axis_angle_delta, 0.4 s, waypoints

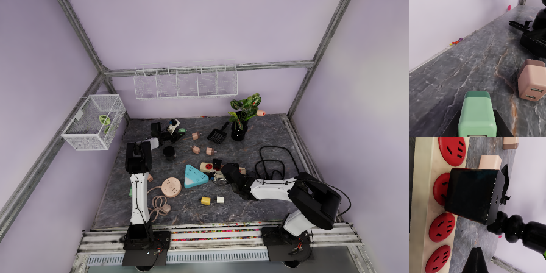R 319 -84 83, 85 10 -51, 51 8 86, 0. L 608 189 28, 52 -78 -35, -83 -56 1, 27. Camera -111 26 876, 62 1 -78, -3 -100 -3

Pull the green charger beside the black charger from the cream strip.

right position: 0.1 0.1 -0.5; rotation: 0.70 -0.72 0.00 1.2
left position: 0.0 0.0 1.0; rotation: 0.41 0.35 -0.84 0.3; gripper: 6.6
